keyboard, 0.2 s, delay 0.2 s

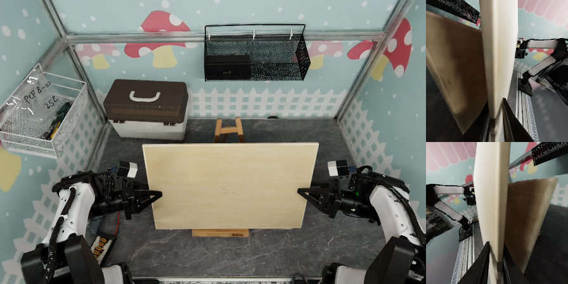R 256 621 340, -93 7 36, 36 35 86, 18. L -156 632 334, 95 12 30, 32 -36 -88, 17. Camera 880, 0 77 64, 100 0 0

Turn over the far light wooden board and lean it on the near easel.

R> f1 s1 x7 L> d1 f1 x7
